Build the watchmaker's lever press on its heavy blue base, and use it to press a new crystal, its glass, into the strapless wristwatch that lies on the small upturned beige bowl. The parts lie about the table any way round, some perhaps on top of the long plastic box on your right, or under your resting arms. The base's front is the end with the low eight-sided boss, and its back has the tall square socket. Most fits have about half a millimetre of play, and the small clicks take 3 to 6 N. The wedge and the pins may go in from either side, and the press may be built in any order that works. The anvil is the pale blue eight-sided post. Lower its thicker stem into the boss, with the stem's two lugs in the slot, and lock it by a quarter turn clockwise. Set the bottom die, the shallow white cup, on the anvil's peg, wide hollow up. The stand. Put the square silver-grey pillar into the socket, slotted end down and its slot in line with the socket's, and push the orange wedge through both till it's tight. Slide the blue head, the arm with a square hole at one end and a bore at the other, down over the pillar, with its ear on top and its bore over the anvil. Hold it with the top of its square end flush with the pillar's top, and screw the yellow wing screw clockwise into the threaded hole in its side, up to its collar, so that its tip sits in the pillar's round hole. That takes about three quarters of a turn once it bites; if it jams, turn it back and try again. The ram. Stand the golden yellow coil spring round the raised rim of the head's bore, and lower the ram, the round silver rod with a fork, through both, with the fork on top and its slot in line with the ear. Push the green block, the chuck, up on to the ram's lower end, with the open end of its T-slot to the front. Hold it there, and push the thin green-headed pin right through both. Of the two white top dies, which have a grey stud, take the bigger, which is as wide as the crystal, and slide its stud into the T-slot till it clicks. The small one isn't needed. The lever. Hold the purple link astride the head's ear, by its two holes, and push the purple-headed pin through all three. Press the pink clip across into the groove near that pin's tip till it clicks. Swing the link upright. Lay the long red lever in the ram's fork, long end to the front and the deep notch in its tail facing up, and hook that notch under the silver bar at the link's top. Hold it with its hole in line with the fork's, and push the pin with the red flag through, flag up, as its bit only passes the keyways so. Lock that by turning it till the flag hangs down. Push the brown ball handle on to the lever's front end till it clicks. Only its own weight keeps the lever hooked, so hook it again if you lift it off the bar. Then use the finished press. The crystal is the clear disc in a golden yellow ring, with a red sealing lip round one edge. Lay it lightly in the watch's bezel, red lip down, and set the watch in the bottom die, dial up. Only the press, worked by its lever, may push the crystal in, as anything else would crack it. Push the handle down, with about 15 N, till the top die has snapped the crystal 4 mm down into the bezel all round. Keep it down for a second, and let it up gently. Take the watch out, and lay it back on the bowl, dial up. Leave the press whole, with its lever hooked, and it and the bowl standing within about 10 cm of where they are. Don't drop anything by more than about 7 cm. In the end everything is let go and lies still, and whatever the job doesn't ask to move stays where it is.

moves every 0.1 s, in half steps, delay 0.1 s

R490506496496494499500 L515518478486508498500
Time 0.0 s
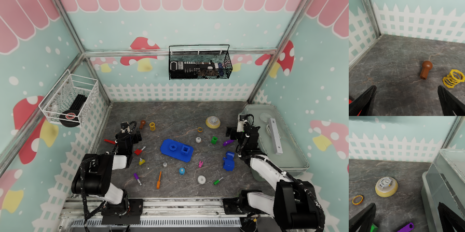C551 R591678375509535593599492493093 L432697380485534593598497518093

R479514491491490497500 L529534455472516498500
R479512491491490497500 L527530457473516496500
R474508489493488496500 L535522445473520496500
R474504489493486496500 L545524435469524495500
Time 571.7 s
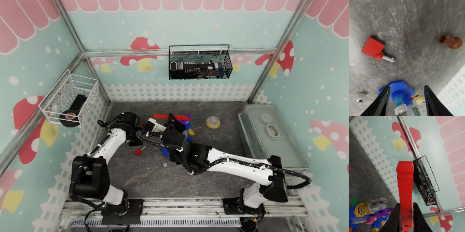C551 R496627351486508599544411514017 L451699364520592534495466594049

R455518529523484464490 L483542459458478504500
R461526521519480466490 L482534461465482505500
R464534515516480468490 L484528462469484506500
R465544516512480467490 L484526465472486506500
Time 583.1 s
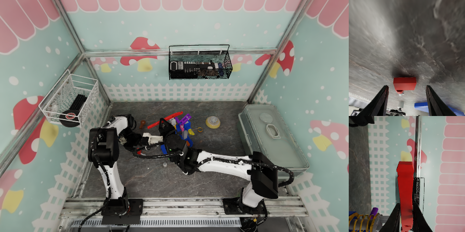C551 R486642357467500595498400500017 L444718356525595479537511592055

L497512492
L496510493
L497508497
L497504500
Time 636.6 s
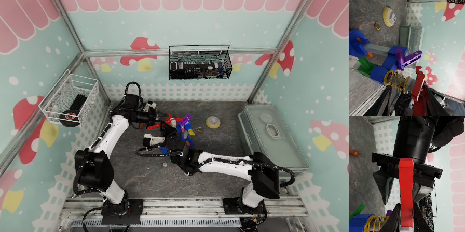C551 R486648356464506593511401510017 L492655366593536511535407512045

L494482494
L496470502511502494500
L500470503511502494500
L503474503510502496500
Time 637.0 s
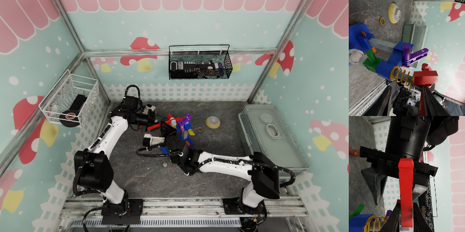C551 R486648356464506593511401510017 L491656364592538510536408516045

L504480504508502494500
L504482504507502496500
L504486504506502497500
L503490503
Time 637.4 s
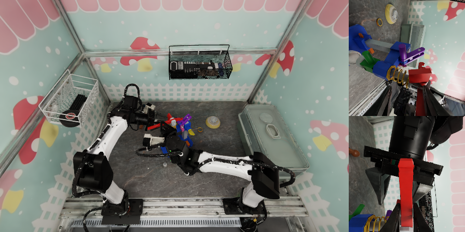C551 R486648356464506593511401510017 L491654365593536510535407513045

L501496501
hold
L500506500
L500506500
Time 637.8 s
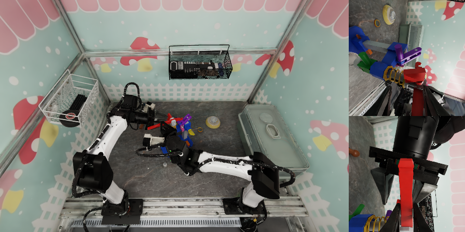C551 R486648356464506593512401510017 L491653365593535510534407511045

L500506500
L500506500
L500506500
L500504500
L500504500
L500504500
L502512504
L502520507501500499500
L502528510
L502536510
L502530507
L504526510
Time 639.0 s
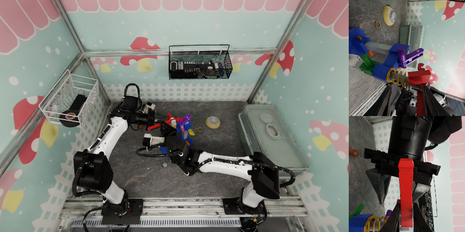C551 R486647356465505593512401510017 L491655365593535511534406510045

L507526510494500500500
L509528511494500500500
L510530510492498500500
L512528508492498500500
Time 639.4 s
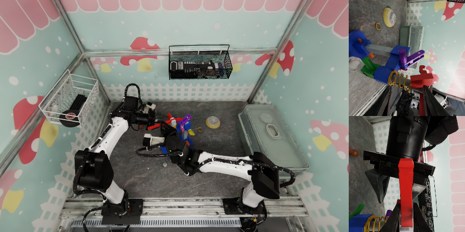C551 R486647356465505593512401510017 L491656367593534511533406509045

L513528507492500500500
L511524505493500502500
L507524504493498502500
L504522504493498502500
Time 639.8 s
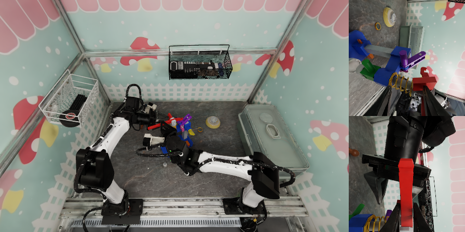C551 R486647356465505593512401510017 L492657367593534511533406509045

L503522503493498502500
L504520501493498502500
L504520501494498503500
L503518503494500503500
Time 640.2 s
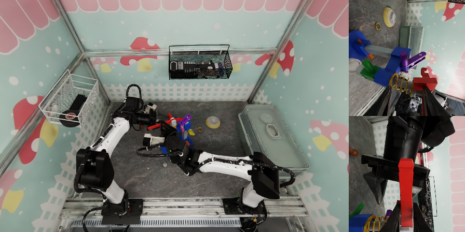C551 R486647356465505594512401510017 L493658367594534511533406510045

L503514503
L500510503
L499504501
hold
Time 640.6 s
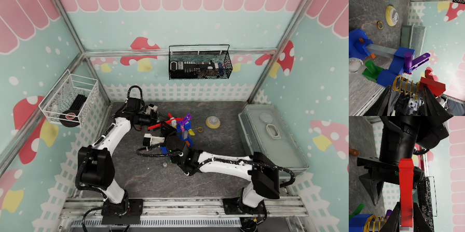C551 R486647356465505594512401510017 L493660368593534510533406512045

hold
hold
L500496500
L500494500
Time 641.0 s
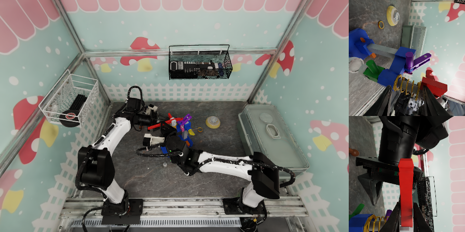C551 R486647356465505594512401510017 L493660368593535510534407513045

L499494501
L499494501
L500494503
L500494503
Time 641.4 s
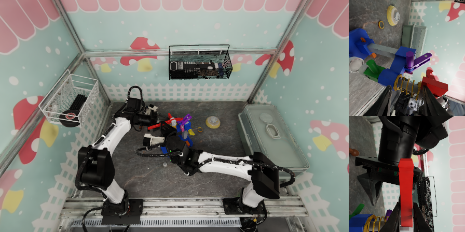C551 R486647356465505594512401510017 L493660367593535510534407513045

L500496503
hold
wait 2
L489504500
L476508499499502501500
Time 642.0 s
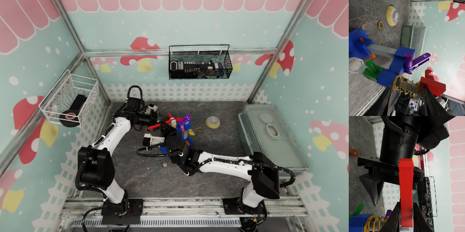C551 R486647356465505593512401510017 L493660368593535510534407512045

L468514508500500508500
L462518516503498514500
R500500500500500500514 L457526525506496522500
R501500501500500500505 L450536527508496532500
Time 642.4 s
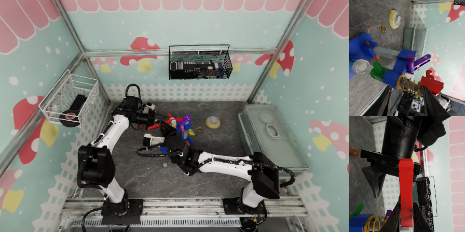C551 R486647356465505593512401510018 L489660370592539512538408509045

R499498499500498500500 L440552534509498542500
R496500499501496499495 L433564536510500551500
R494502497 L448558520505502541500
R491502495501486499500 L450566518504506542510
